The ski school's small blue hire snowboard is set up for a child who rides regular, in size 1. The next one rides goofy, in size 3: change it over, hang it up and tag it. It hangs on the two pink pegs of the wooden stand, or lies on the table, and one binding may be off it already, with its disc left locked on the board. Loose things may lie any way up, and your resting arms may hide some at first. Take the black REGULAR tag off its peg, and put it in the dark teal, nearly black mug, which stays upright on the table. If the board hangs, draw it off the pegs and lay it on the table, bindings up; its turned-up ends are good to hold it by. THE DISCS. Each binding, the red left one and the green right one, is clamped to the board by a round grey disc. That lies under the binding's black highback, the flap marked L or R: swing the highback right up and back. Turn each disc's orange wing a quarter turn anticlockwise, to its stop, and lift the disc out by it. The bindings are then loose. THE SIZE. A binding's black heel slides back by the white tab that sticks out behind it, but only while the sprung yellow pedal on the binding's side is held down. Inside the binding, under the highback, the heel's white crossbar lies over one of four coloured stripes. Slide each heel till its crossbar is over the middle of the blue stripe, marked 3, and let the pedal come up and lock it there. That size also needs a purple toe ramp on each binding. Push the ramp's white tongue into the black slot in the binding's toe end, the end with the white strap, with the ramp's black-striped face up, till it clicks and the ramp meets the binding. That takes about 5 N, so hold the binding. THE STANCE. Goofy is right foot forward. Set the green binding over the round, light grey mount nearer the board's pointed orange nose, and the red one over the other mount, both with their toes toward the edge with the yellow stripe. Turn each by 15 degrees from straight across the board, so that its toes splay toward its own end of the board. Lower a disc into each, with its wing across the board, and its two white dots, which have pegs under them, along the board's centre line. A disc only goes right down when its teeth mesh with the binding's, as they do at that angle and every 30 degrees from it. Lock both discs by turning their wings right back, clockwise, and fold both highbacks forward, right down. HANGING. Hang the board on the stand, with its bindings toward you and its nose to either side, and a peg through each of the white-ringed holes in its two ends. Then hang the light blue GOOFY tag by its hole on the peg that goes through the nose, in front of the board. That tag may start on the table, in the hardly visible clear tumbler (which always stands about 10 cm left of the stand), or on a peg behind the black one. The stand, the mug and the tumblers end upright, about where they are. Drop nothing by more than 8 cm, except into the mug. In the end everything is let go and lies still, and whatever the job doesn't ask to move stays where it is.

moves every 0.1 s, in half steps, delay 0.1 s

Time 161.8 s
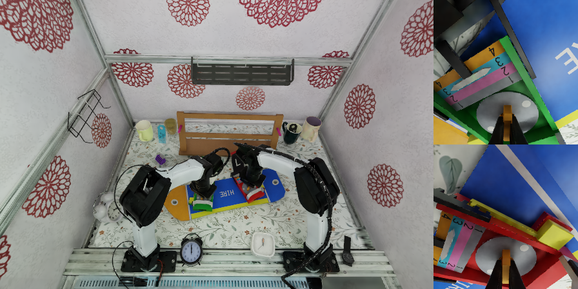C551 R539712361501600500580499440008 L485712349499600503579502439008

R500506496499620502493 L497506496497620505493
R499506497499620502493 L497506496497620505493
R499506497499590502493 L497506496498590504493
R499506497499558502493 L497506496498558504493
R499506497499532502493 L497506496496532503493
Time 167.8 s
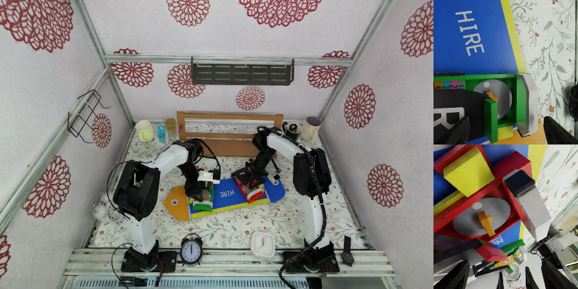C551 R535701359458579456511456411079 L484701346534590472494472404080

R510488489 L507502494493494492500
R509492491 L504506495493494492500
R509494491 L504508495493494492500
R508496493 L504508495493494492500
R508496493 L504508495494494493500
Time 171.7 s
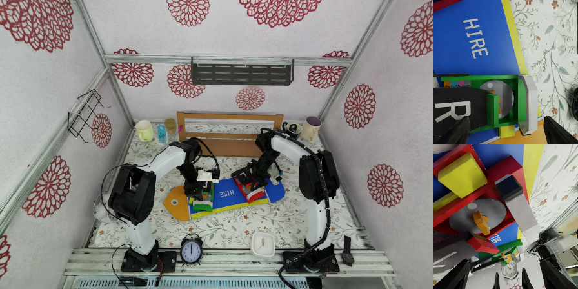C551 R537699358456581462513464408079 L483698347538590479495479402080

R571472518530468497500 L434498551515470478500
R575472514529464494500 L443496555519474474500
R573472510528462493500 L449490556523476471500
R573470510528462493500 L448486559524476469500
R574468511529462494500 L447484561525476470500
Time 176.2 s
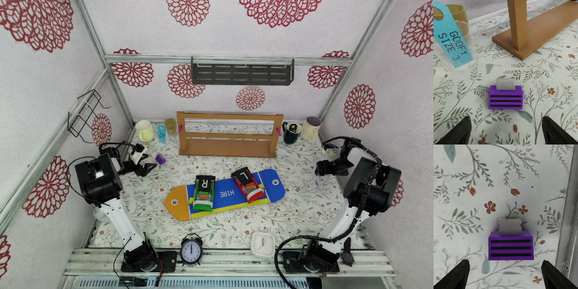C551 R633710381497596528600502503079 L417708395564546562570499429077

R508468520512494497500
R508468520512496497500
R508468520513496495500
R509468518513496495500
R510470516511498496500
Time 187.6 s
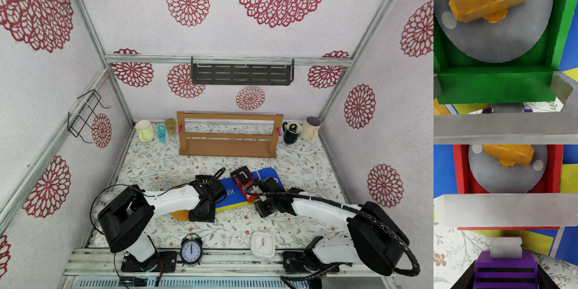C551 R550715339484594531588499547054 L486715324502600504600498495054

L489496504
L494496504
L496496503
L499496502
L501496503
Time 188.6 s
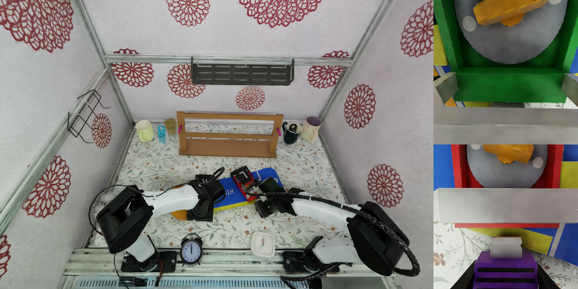C551 R551715339484594531588499547054 L484714325498600506600502495054

L507500494
R497498505 L504502500
R496500509500498500490 L504502506
R495500511 L501504512500500496490
R494500513 L501504512
R492498512 L505504509
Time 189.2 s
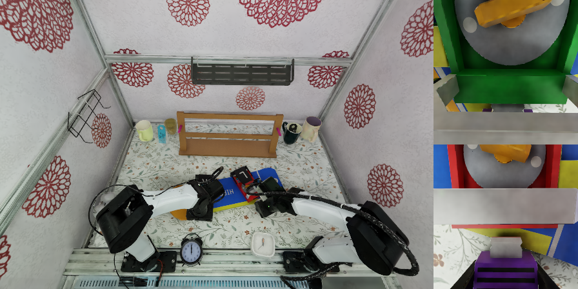C551 R551716339485594530588500547054 L484714325499600506600501496054

R490496511 L505504504
R490494511 L504504502
R490494511 L504504502
R490494511 L504504502
R490492511 L501504503
R491492509
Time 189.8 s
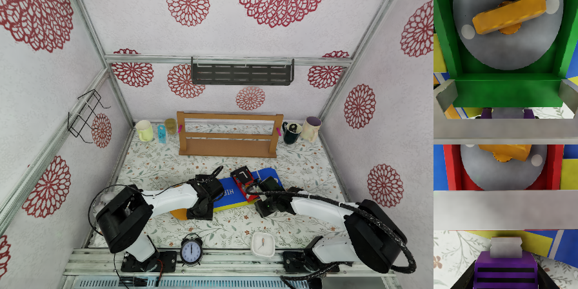C551 R551716339485594529588500547054 L484714326501600506600500495054

R493492510
R494492508
R494494508
R495496506
R496496505
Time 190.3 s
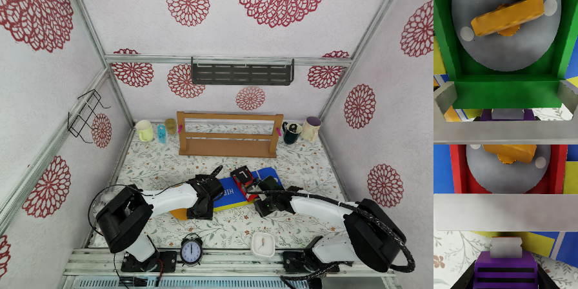C551 R550716340484594529588500548054 L484714326501600506600499495054

hold
R508506493
R509508491
R509508491
R508508493496500498490 L500502496
R509508495496500500490 L501502494499498502490
R509508495 L501502494
R507508494 L499502493
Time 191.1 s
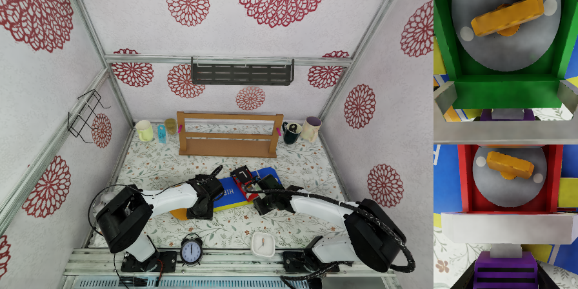C551 R549714342482593531588500548054 L484714326501600506600499495054

R505508494 L498502495
R503508493 L498502495
R503508493 L498502495
R503508493 L498502495
R502506496 L499502497
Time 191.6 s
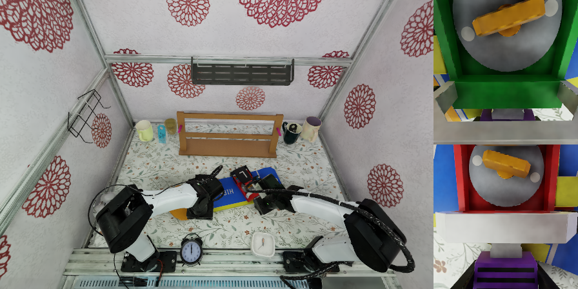C551 R550715342482593531588500548054 L484714326501600506600499496054

R500504500 L498502499
R498502504 L499500502
R497500505 L498500504
R494498508 L499502506
R493498510 L498502508
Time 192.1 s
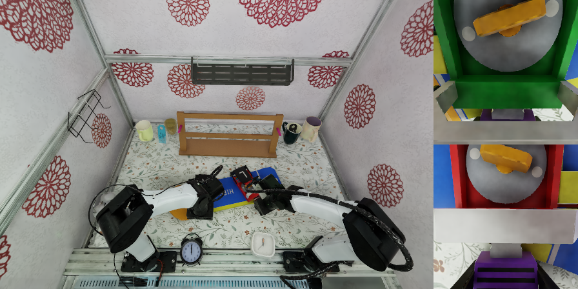C551 R550715341483594530588501548054 L484714326501600506600500496054

R492498512 L500500509
R491498514 L500500513
R491498514 L499500515
R491498514 L500500518
R491498514 L501500521
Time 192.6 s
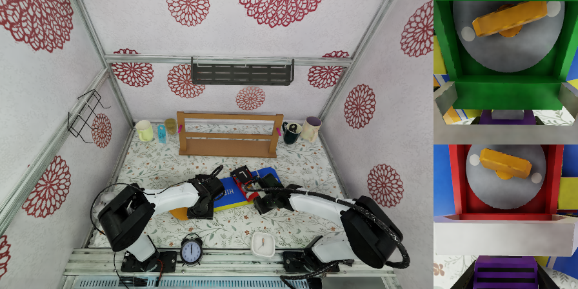C551 R549715342483594530588501548054 L484715326500600505600500497054

R491498514 L500500522
R492498512 L500500522
R493498510 L500500522
R493498510 L500500522507502499490
R494498508 L500500522507502499490
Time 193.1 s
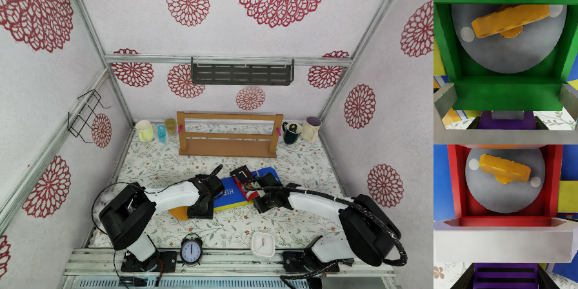C551 R549715343483594530588501548054 L484715327500600503600500497054

R494498508 L500500522507502499490
R495498506 L500500522507502499490
R495498506 L500500522507502499490
R496498505 L500500522507502499490
R496498505 L500500522507502499490
R496498505 L500500522507502499490
R496498505 L500500522507502499490
R496498505 L500500522507502499490
R496498503 L500500522507502499490
R496498503 L500500522507502499490
R495498502 L501500521507502499490
R495498502 L501500521507502499490
R496498503 L500500522507502499490
R496498503 L500500522507500499490
R496498503 L499498511507500499490
R496498503 L500496500507500499490
R496498503 L500496500507500499490
R496498503 L497496496506500501490
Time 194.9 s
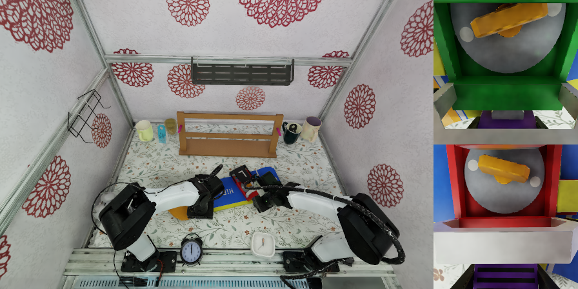C551 R549715344483594529588501548054 L484715327500600504600500497054

R496498503 L497496492
R496498503 L497498492
R496498503 L496498494
R496498503 L498498495
R496498503 L498498495
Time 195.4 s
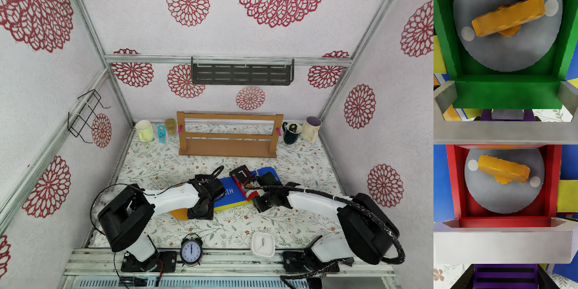C551 R549715344483594529588501548054 L484715327499600507600501497054

R496498503 L497496492
R496498503 L499496493
R496498503 L498498495
R496498503 L497496496
R496498503 L498496499
R496498503 L497498501
R496498503 L498498504
R497498501 L498496504
L499496506
L500498509
L499498511
L500498513
L501498516
L500498518
L500498520
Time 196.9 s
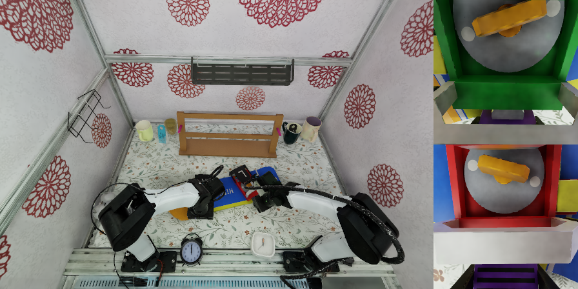C551 R549715344483594529588501548054 L484715327499600505600501498054

L500498522
L500498522
L500498522
R504500497 L500498522505502498490
R504500497 L500498522505502498490
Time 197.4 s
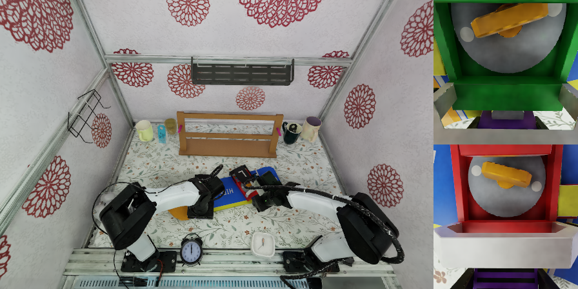C551 R548715345482594530587502548054 L484715327499600504600501497054

R504500497 L500498522505502498490
R505500498 L501498521507502499490
R505500498 L501498521507502499490
R504500497 L500498522507502499490
R504500497 L500498522507502499490
R504500497 L500498522507502499490
R505500498 L500498522507502499490
R504500497 L501498521507502499490
L500498522507502499490
L500498522507502499490
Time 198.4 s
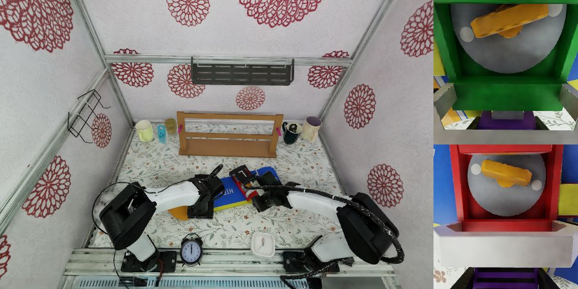C551 R548715344482594530587501548054 L484715327500600503600500497054

L501498521507502499490
L500498522507502499490
L500496513507502499490
L499496506507500499490
L500494500507500499490
L499494497507500499490
L497494492
L497494488
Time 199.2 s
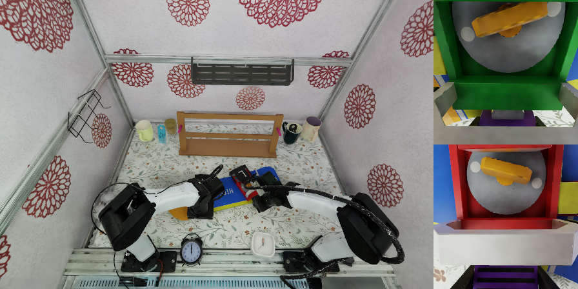C551 R548715344482594529588501548054 L484715327500600505600501498054

L497494488
L496494489
L497496492
L499496493
L498496495
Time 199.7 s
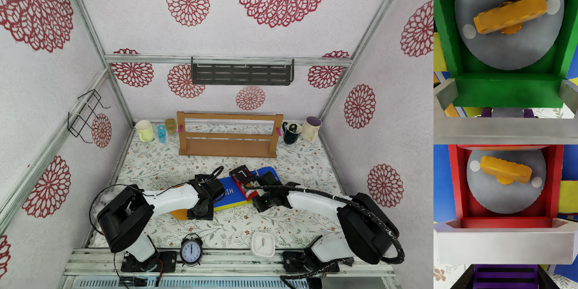C551 R548715344482594529588501548054 L484715326499600507600501498054

L498496495
L498496495
L498496495
L498496495
L498496495
L498496495
L498496495
L499496497
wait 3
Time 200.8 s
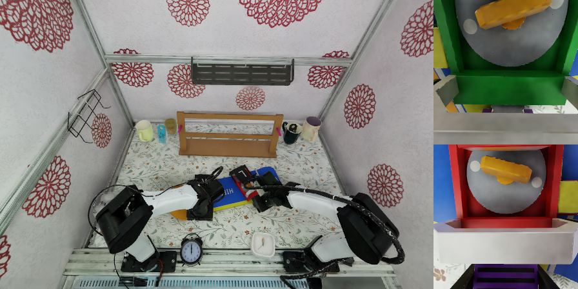C551 R548715344482594529588501548054 L484715325500600507600501498054

hold
L503496504
L503496504
L504496506
L504498506
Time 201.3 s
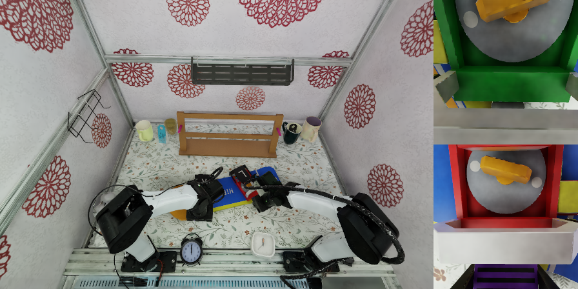C551 R548715344482594529588501548054 L483715324499600505600501498054

L506496507
L506496507
L506496507
L505496509
L505498509
L505498509
L505498509
L505498509
L503498508
L504498506
L502498505
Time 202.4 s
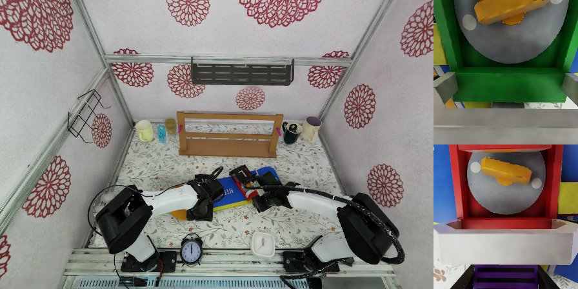C551 R548715344482594529588501548054 L484714325500600506600500498054

hold
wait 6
L497502501
L495504502502500501490
L496504503
L496504503
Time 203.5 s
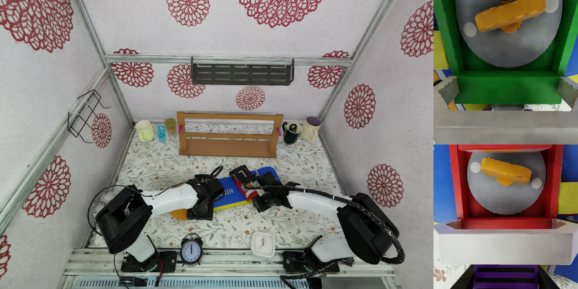C551 R548715344482594529588501548054 L484714326500600507600500498054

L496504503
L497504501
L497504501
L497504501
L498504504
L497504505
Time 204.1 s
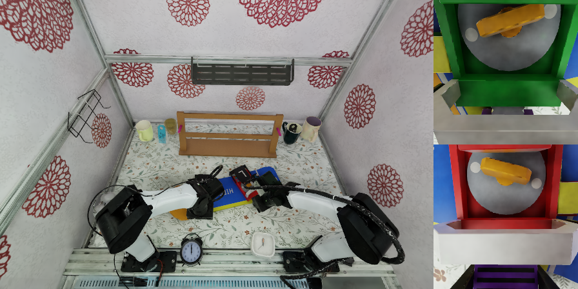C551 R548715344482594529588501548054 L484714327500600508600500497054

L499504506
L500504509
L502504510
L501504512
L503502512
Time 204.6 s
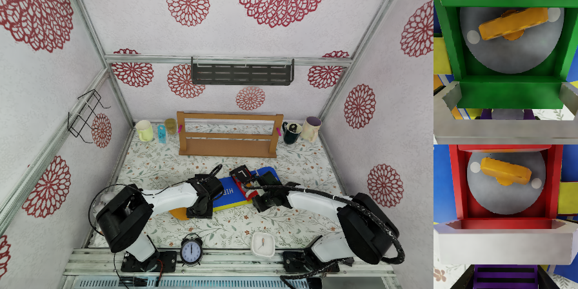C551 R548715344482594529588501548054 L483714328500600507600500497054

L503500512
L504500511
L503502508
L502502505
L502502505
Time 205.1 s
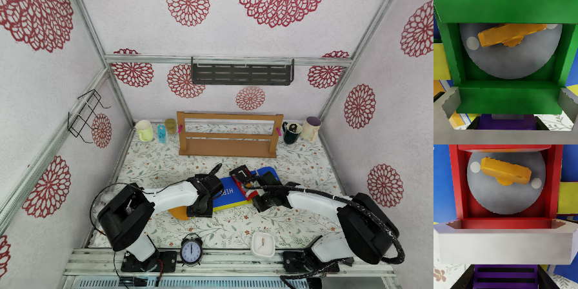C551 R548715344482594529588501548054 L483714329500600507600500497054

L502502505
L502500505
L503500504
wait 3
R500500500500500500522 L502500501501500498523
R500500500500500500522 L502500501500500500523
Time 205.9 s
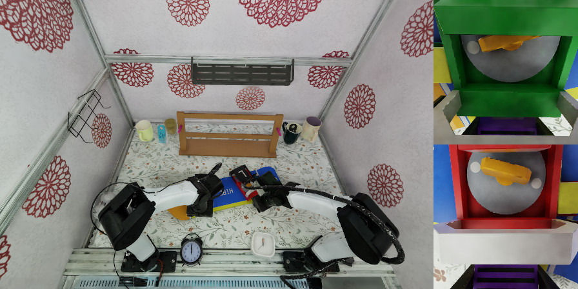C551 R548715344482594529588501548055 L484714329500600507600500498055

R500500500500500500519 L500500500500500500519
L497502496
L494504493
L494504493
R502468496491500496500 L494470493
R504436495483500490500 L494438495495502502500
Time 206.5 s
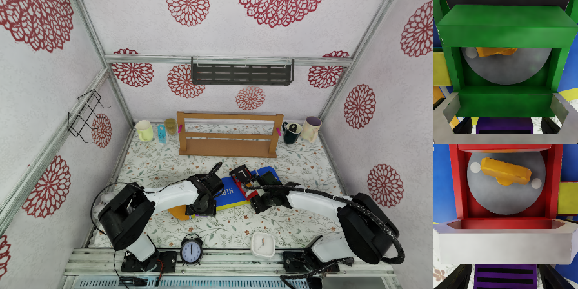C551 R548715344482594529588501548075 L484714330501600508600499498075

R499424502471498482507 L497410507488504501511
R503440499457496473507 L497392516482506500511
R512470488443496466508 L489426504483550503505
R522490477433494459505 L483466481482596509500
R527504462442538473500 L480502464484632515500
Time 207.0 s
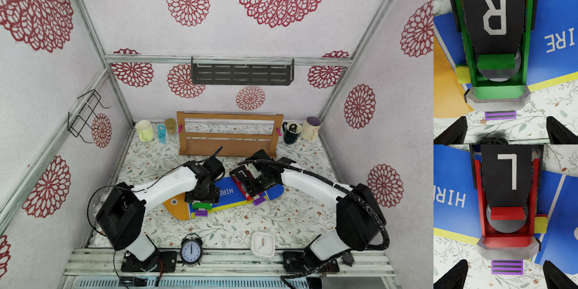C551 R542698354489597520588500548084 L486698337503600508599498488086

R529510454456584486500 L486506469488650512500
R532518447465624494500 L492504479492658507500
R525518457472644498500 L497504483493662506500
R515518469479654501500 L499504484494664504500
R512516475482660500500 L498504486494666504500
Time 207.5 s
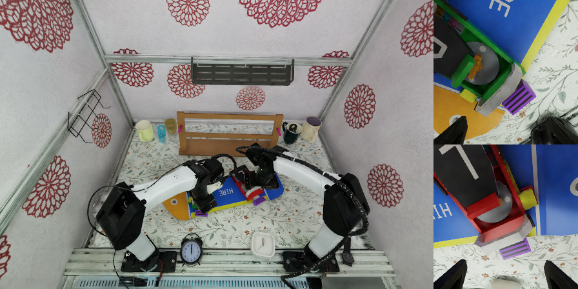C551 R545697351498600506600502496085 L484698334500600504555503416086

R512516479484664501500 L498512486492622503500
R512516479484664501500 L498520486493576501500
R511524481485620499500 L498540486493538501500
R511532481486576498500 L499558488494520499500
R511554481486540496500 L502560490494510499500
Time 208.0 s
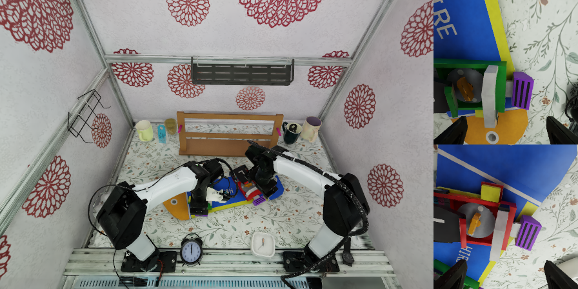C551 R544697351497600505561506421085 L483701333499600502499502400086

R514574480486520493500 L506554496497506496500
R515580478486510493500 L510546498498504495500
R513574482487506494500 L508544497
R510564485489504495500 L508534497
R510558485489502495500 L506524496
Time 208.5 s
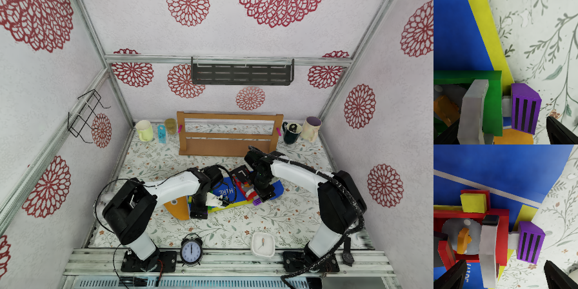C551 R545705350498600504551505414085 L483710333498600501496501400086

R510552483487502494500 L506514496
R513546477487502494500 L503512493
R513540477487502494500 L501512489
R516534475486500493500 L499510488
R516530475486500493500 L499510488
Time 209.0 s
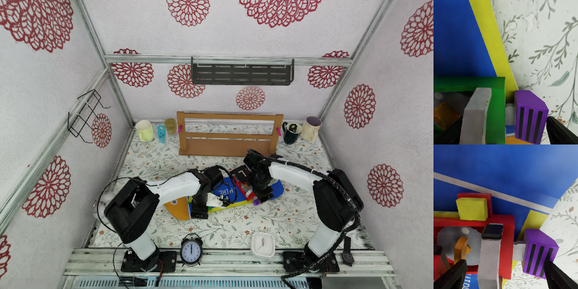C551 R544709351497600505550506414085 L484712334499600503496503400086

R517530473486500491500 L499510488
R517530473485500490500 L499508488
R518530471485500490500 L502504496496500498476
R516526475486500491500 L504500506498500499476
R515524478488500492500 L504500511499500497488
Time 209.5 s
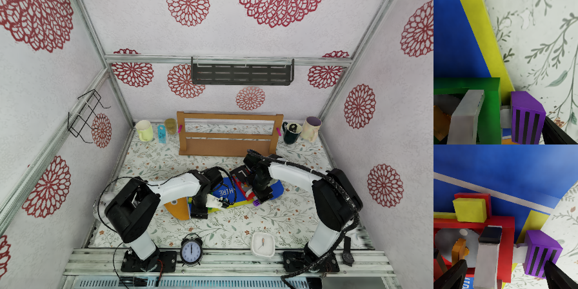C551 R544710351497600505550506414085 L483713333499600501495501400068

R512524484488500492477 L504498511499500497480
R510524489488500492477 L506494510502500496480
R505522494492500494486 L508494506501500498488
R499518506496500498479 L507494503501500498492
R499518506498500499479 L507494503501500498492
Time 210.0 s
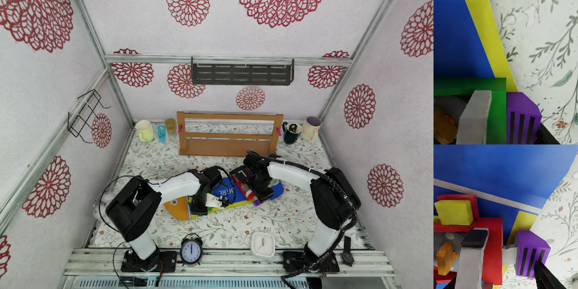C551 R545711349500600500550500413059 L483714334499600500496500400050

R498518508500500500488 L506494505501500498492
R502516501 L506494505
R503516499 L506494505
R503514499 L505494504
R503514499 L505494503
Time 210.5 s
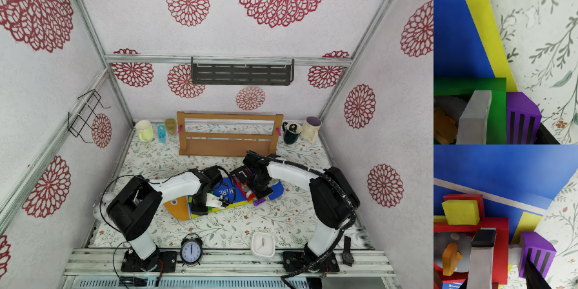C551 R545711350499600500550501413043 L483714334499600500496500400050

R503514499 L505494503
R503514499 L505494504
R503514499 L505496504
R503514499 L505496504
R503514499 L505496504
R503514499 L505496503
R503514499 L503496504
R503514499 L504496502
R503514499 L504498502
R503514499 L504498502
R503514499 L503498504
R503514499 L503498504
R503514499 L503498504
R503514499 L504498502
R503492499 L504498502501500498514
R503470499 L504498502501500498514
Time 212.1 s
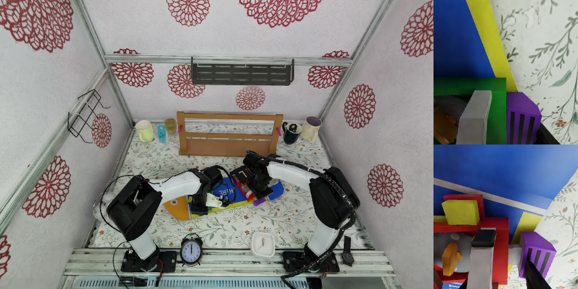C551 R545711350499600500550501413043 L483713334499600500496500400052

R503472499 L501498503500500500510
R502472501 L489506490
R502476501 L487508490497500507500
R502478501 L487508490497500505500
R499478502500500500540 L486484491497500505500
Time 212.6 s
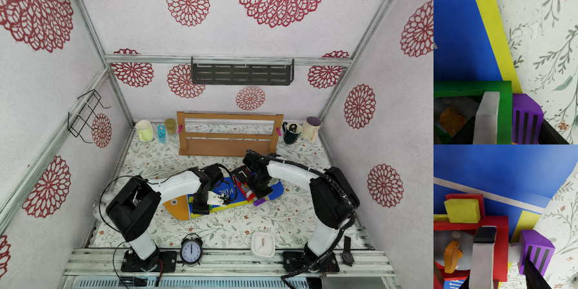C551 R545710350500600500550500413043 L485712335502600502496502400063

R501478503500500500540 L485458490497500505500
R499482502500500500525 L486436491497500505500
R499488502 L490426493
R500492500 L487442490497500507500
R499494502 L481472484493500510500
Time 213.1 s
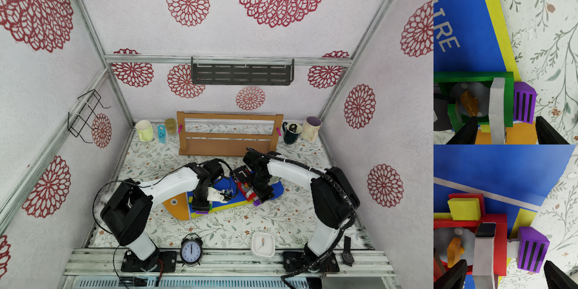C551 R545708350501600498549498413084 L486703336504600504496504400063

R496496503 L479492483493500510500
R496496503 L482500487494500508500
R497496505 L487500490495500506500
R499496502 L488500492497500505500
R501498498 L490500493497500505500
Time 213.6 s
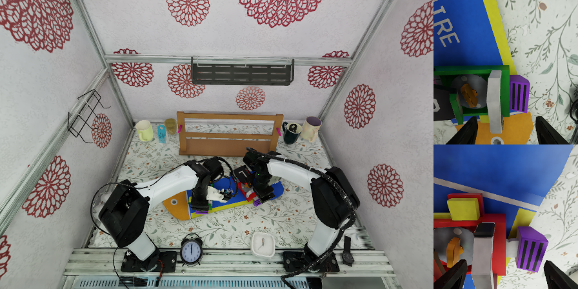C551 R545708349501600498549498413084 L485700335502600502496502400063

R503500495 L493500497
R504504491 L495500497
R505518489
R504530491
R503534493
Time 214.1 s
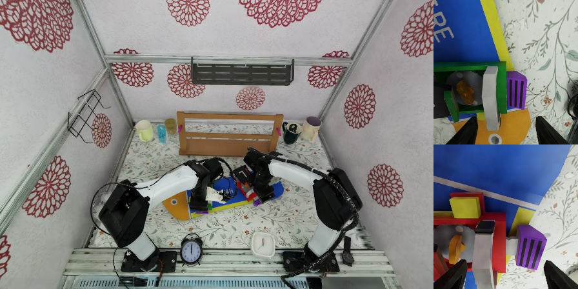C551 R545708349500600499550499413084 L483700334500600500496500400063

R502530496
R502530496
R502532496
R503528495
R503526493
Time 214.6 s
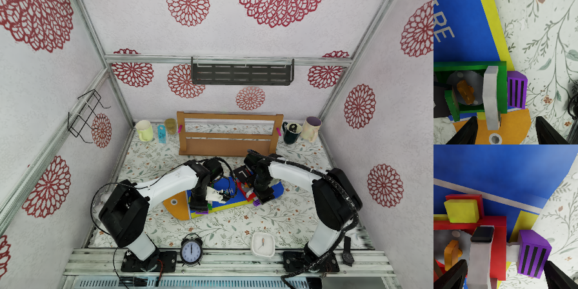C551 R545710349499600501550501413084 L483700334500600501496501400063

R504526491
R504526491
R504524491
R503522493
R500520500497500496477
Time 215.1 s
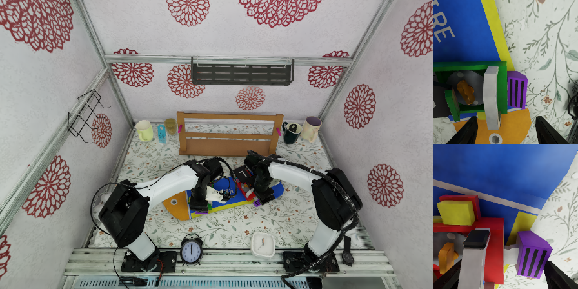C551 R546710349499600500550501413085 L483700334500600501496501400063

R497520505497500496477
R493516514501500498487
R491518520504500502477
R491518520505500503477
R488520521507500503484
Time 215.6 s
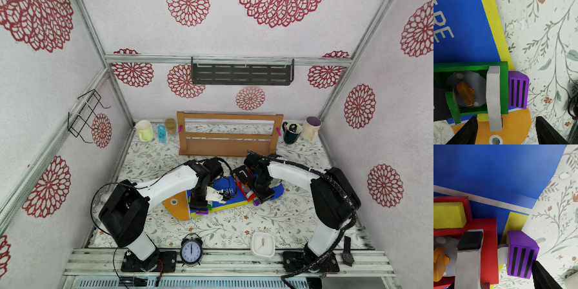C551 R546710348501600498550498413051 L483700334500600501496501400063

R497516505
R499516502
R500516500
R500516500
R503516499
